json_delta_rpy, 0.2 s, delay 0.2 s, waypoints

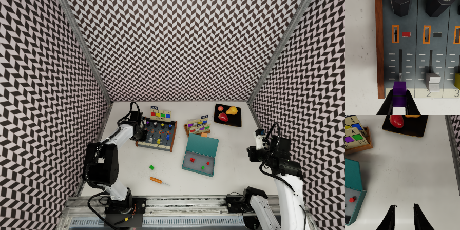R 215 -334 187, 65 0 -76, 0 -100 0, 24. L 355 260 79, 33 -6 -94, -18 -98 0, 16. Camera -123 71 879, 64 0 -77, -1 -100 0

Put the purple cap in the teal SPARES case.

{"right": {"position": {"x": 0.7, "y": -0.2, "z": 0.7}, "rotation": {"roll": -0.4, "pitch": 0.1, "yaw": -0.2}}, "left": {"position": {"x": -1.7, "y": -8.1, "z": 11.7}, "rotation": {"roll": -0.3, "pitch": -0.6, "yaw": -0.3}, "grip": 0.00}}
